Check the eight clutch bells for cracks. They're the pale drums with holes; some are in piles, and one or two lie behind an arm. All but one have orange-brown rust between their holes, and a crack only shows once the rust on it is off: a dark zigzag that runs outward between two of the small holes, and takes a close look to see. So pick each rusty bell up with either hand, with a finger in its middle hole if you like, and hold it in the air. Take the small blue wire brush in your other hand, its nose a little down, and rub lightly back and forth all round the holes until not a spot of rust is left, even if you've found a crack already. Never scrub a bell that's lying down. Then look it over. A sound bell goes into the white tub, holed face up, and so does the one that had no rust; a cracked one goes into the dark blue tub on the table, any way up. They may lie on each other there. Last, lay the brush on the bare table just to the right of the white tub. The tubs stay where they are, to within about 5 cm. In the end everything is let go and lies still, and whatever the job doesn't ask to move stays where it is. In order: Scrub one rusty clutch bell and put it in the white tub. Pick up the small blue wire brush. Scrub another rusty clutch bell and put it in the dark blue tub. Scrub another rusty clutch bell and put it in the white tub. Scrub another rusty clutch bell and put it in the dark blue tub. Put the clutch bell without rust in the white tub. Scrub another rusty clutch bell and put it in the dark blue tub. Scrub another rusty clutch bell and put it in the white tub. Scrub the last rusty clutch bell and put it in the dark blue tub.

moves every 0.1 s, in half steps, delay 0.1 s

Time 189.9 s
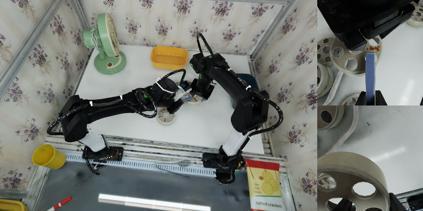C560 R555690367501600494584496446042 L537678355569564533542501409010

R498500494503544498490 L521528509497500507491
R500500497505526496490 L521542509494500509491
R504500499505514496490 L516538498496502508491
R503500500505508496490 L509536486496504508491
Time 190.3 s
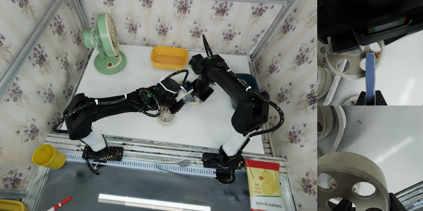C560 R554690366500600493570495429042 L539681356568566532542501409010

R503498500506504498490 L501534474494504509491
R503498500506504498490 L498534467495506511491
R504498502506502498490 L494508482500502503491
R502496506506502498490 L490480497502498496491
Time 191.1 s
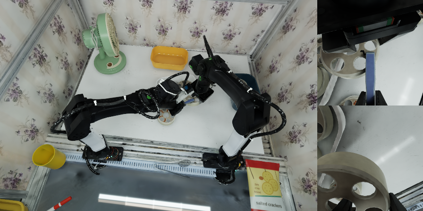C560 R554690366500600495568497427042 L539681354568566531541501409010

L506538484494504509491
L499536471494506509491
L494524475497504507491
L492514479498502504491
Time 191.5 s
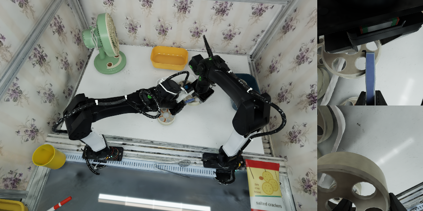C560 R554690366501600496568496427042 L539681354569565531541501409010

L488494487498500501491
L491472494502500496491
L468472496502496496491
L449478497503494493491
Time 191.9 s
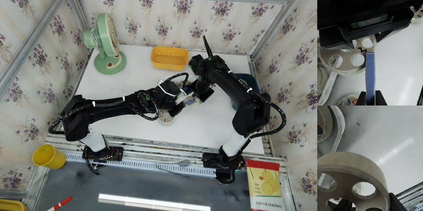C560 R554690366501600496568496427042 L538680352570565531540501408010

L430490509502488496491
L426500524500484497491
R500504500 L453502527500486500491
L477504516500492500491
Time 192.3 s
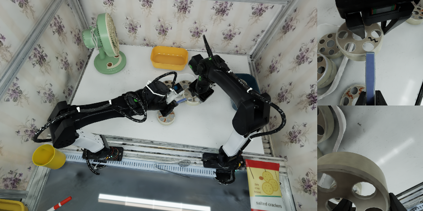C560 R554690366501600496568496427042 L528677353570562535544501410010

L495504506
L498506504
L499504506
L499502506
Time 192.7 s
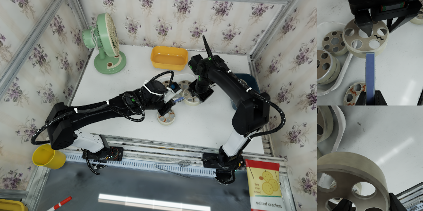C560 R554690366501600495569496427042 L526677353569562536546501411010

L499502506
L499502506
L501502504
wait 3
R516502506 L498500501
R533504511 L495500504
R576508527500496500490 L486498505500496500491
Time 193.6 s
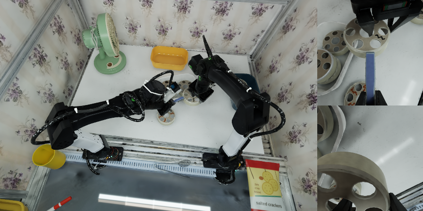C560 R555690366501600495569496428042 L526677354569563536546501411010

R612514540502492499490 L479494508500494500491
R638518548503488498490 L470488509502492499491
R645524551503484498490 L463486510500492497491
R645528551502478496490 L460488506500492500491
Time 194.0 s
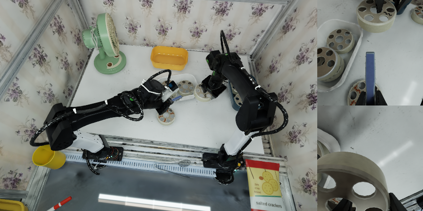C560 R573690373499600496567498426042 L523677356568562539549501413010

R646530555499476496490 L462492505498492501491
R645522561504474495490 L470496502498494501491
R644516564506474495490 L473500500
R645514561506474495490 L479502498
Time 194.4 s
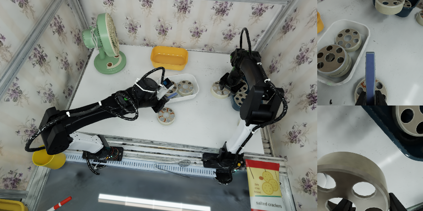C560 R597695381500600495571497429042 L518675358567561542552501415010

R645514558505474496490 L483500497
R645518554502476496490 L489500495
R641518549499476498490 L493500493
R604534541497480500490 L494500492
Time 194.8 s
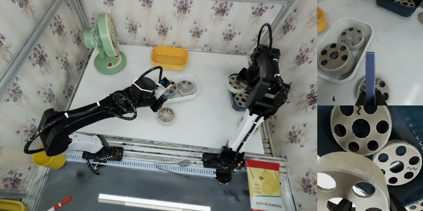C560 R623698393502600500576498434042 L516675359566561543554501416010

R567552535496484501490 L494500492
R521552522494486502490 L494500492
R493542527495488504490 L495500494
R488520524500492503490 L496500495
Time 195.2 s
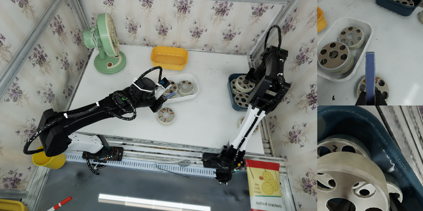C560 R636706398502600498579497439042 L516675358566561543553501416010

R488502524
R489494513
R490496507
R491500501
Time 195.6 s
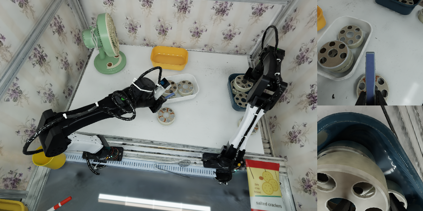C560 R636708401503600498580497440042 L516675358566562542553501415010

R490502500
R490502500
R490502500
R491500501
R491502501
R493502500
R496500501
hold
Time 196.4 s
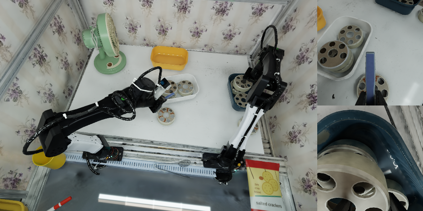C560 R635708402502600498581497441042 L516675357566562542553501415010

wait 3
R501512504
R500524510498500501490
R500530510496500501490
R501532509
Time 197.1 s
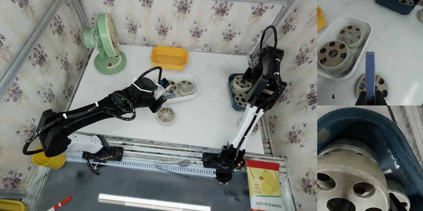C560 R635710402501600497581497441042 L516675357566562542553501415010

R501520504497500500490
R502514503
R501514502497502500514
R501514502497502500511
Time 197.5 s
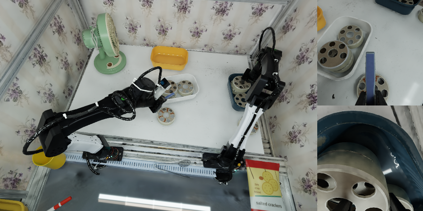C560 R634711403500600497581498441042 L516675357566562542553501415010

R502514499497502500510
R501520494493502500500
R500524490493502500500
R502522489492502499500
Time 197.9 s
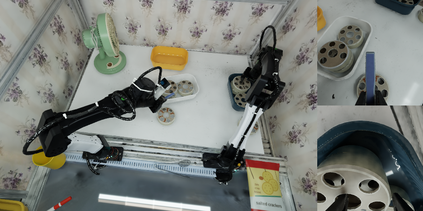C560 R635710404500600499581499441053 L516675357566562542553501415010

R501508487492500499500
R502490489492500499500
R500448476496496498500
R502408462501490494500
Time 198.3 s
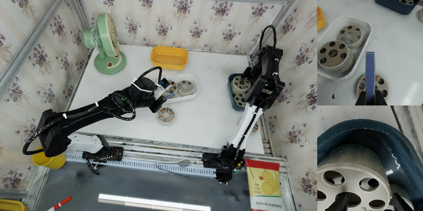C560 R634709404500600499581499441053 L516675357566562542553501415010

R501420408500474493500
R506430365505458489500
R511452337508446487500
R530470350517440483500
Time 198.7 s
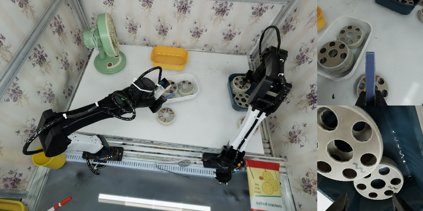C560 R630702388498600494588499452053 L516675357566562542553501415010

R533490365522434479500
R529500369520430480500
R527502370520428480504
R525502371522428479500
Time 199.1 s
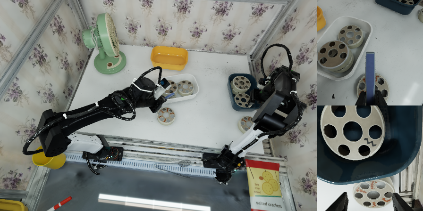C560 R632701360503600501597497477054 L516675357566562542553501415010

R519528410518442484500
R511554447513454488500
R507564490511466492500
R508562504510478493500
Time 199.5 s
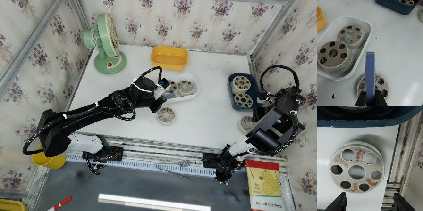C560 R634706343506600507600494500056 L516675357566562542553501415010

R514540512510488493500
R514528512508494494500
R510518507506498495500
R504512502
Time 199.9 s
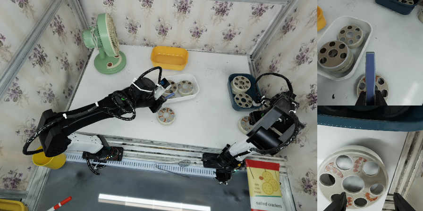C560 R634713344508599510599491506056 L516675357566562542553501415010

R502508499
R500504497
R498506497
R498506497
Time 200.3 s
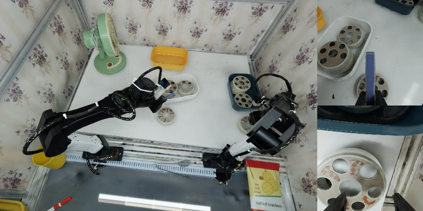C560 R635714344510599511599490506056 L516675358566562542553501415010

R498504497
hold
hold
hold
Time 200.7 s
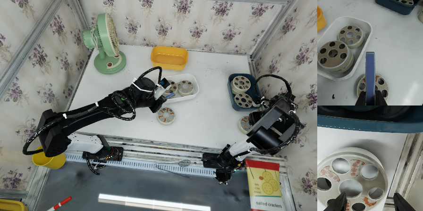C560 R635714344509599511599490506056 L516675358566562542553501415010

hold
R506502498500500503500
R513508498498500504500
R513514498495500506500
R510520503493498507500
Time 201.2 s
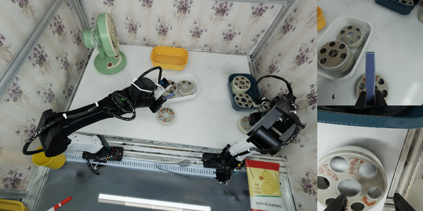C560 R635715343508599511599492506056 L516675358566562542553501415010

R507518507495498506500
R509516509495500504500
R509512509495500504500
R509512509
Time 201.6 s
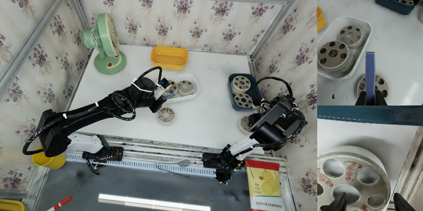C560 R635719343504600508600495507056 L516675358566562542553501415010

R507508507495500504500
R506506505
R506504505
R505502504
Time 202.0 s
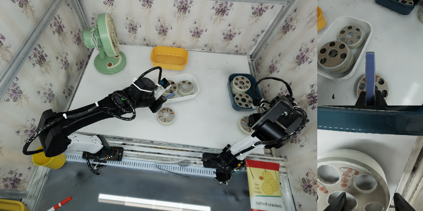C560 R636720343503600507600497507056 L516675358566562542553501415010

R505500504
R505500504
R505500504
R505500504
R504500502
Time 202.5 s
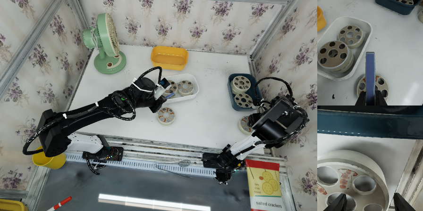C560 R636721344502600507600497507056 L516675358566562542553501415010

hold
R499500496
R499500496
R499500496
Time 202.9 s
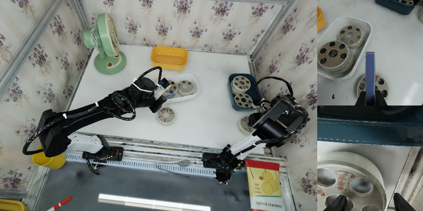C560 R637721344502600506600497507056 L516675358566562542553501415010

hold
hold
hold
hold
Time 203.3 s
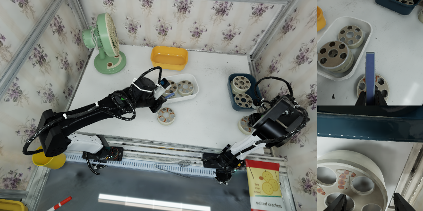C560 R636721344502600506600498507056 L516675358566562542553501415010

hold
R500500500500500500460
R501500502500500500460
R503500500500500500460
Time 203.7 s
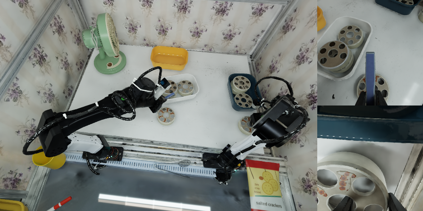C560 R636720344501600506600498506041 L516675358566562542553501415010

R503500500500500500460
R503500500500500500460
R501486502
R501470502
R501432502
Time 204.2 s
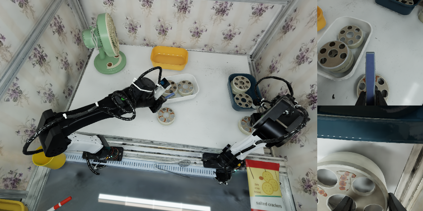C560 R636720344502600505600498507041 L516675358566562542553501415010

R500394503
R494362505
R482344503506498498490
R429370514503482500490
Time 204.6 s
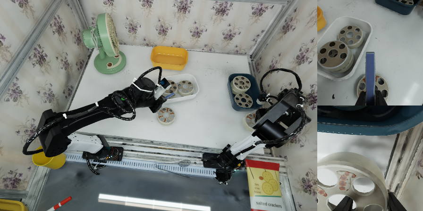C560 R639708345503600504600497507041 L516675358566562542553501415010

R377406527501468504490
R335446538499458508490
R327464541497456510490
R336472542499458506490
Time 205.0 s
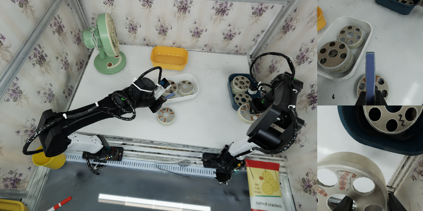C560 R623695352504600504596495527041 L516675358566562542553501415010

R341478543501460504490
R344478543502462503490
R349476547504464502490
R353474556504464502490
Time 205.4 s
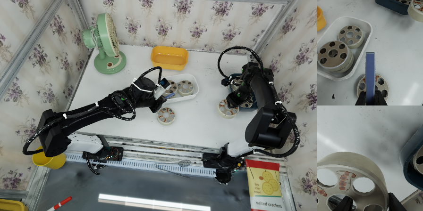C560 R596694360502600502584497554041 L516675358566562542553501415010

R354476561505464504490
R357476558504462505490 L509502506
R359476554504462505490 L520502510
R377476544501466504490 L534504520
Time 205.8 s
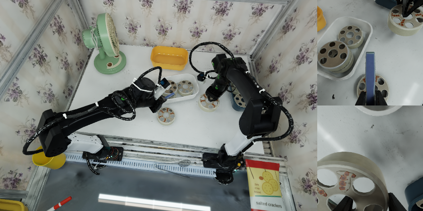C560 R573693371502600503568497573041 L516675358566562542553501415010

R394476537501472504490 L549504527
R428476520501482504490 L544498527
R451476508501488504490 L538492522
R475478496499494506490 L524490512
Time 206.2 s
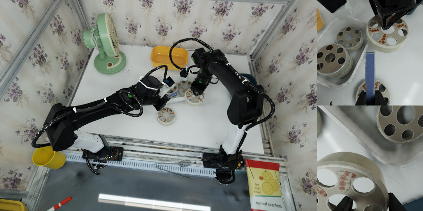C560 R556692378501600503555497583041 L521678361565563541553501415010

R487478492499496506490 L517488507
R490480493 L512490503
R491480494502498506490 L511492505
R489480495502498506490 L511494505
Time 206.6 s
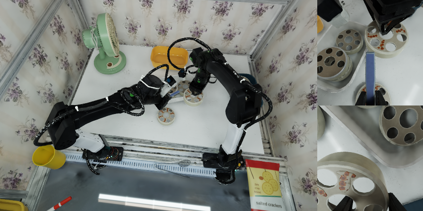C560 R555692378502600502554497584041 L522677362566562542553501415010

R490480497502498506490 L511494505
R490480497502498506490 L508496504
R490486497502498506490 L504498502
R491490494
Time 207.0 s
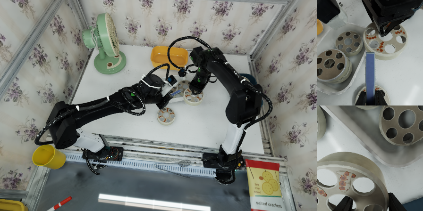C560 R555691378501600502554497584041 L523676362567562542553501415010

R494492495
R496492498
R499492498
R502492499
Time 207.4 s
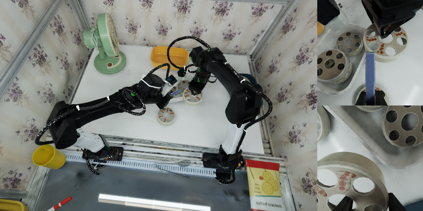C560 R554691378500600502554499584041 L523676362566562542553501415010

R502492499
R502494499
hold
hold
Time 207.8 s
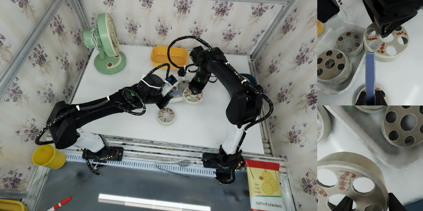C560 R554689378499600503554498584041 L523676362566562542553501415010

hold
R500504500
L518506519500498503491
R500502500500498500490 L540510538498498504491
L555510542
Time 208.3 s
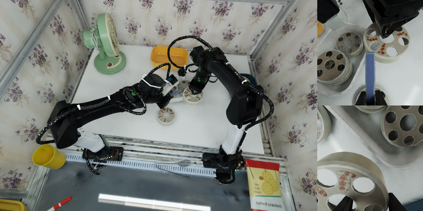C560 R554689378499600503554498584041 L525676364566562542553501415010

R498502501500496500490 L558508532498502504491
L542508517
R498502501500496500490 L529508506498504501491
L511532502495502506491
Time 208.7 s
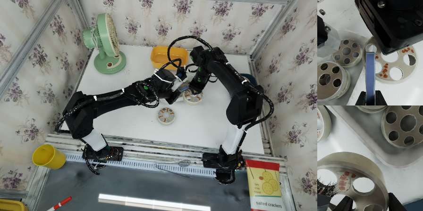C560 R554689378499600503552498585041 L534678369565564541553501415010

L505550504493500510491
L494548509493498510491
L485538513494496509491
L469536512493494510491
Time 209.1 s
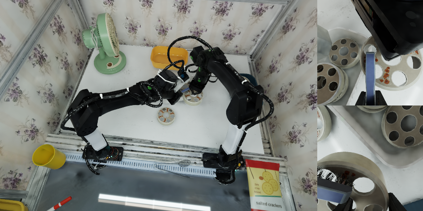C560 R554689377499600503552498586041 L536681370564565540552501415010

L461536514493492510491
L468508503496496505491
L477482489500500500491
L493490473498506501491
